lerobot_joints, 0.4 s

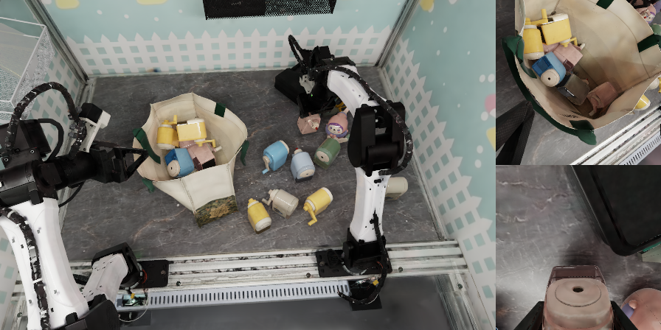R joints 7 124 106 -60 -1 -5, 466 -241 83, 22 5 -97, 21 -98 -1, 50. L joints 18 51 71 -75 51 20, 202 237 309, 60 -61 -52, -46 -79 40, 94. Camera -158 1 873, 49 -3 -87, -6 -100 0
{"right_j1.pos": 6.7, "right_j2.pos": 123.5, "right_j3.pos": 106.4, "right_j4.pos": -59.5, "right_j5.pos": -1.1, "right_j6.pos": -5.4, "right_grip.pos": 52, "left_j1.pos": 17.8, "left_j2.pos": 51.0, "left_j3.pos": 71.3, "left_j4.pos": -75.2, "left_j5.pos": 51.2, "left_j6.pos": 20.2, "left_grip.pos": 99}

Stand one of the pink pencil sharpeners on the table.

{"right_j1.pos": 7.5, "right_j2.pos": 124.2, "right_j3.pos": 102.4, "right_j4.pos": -55.4, "right_j5.pos": 0.9, "right_j6.pos": -4.8, "right_grip.pos": 9, "left_j1.pos": 17.8, "left_j2.pos": 51.0, "left_j3.pos": 71.3, "left_j4.pos": -75.2, "left_j5.pos": 51.2, "left_j6.pos": 20.0, "left_grip.pos": 100}
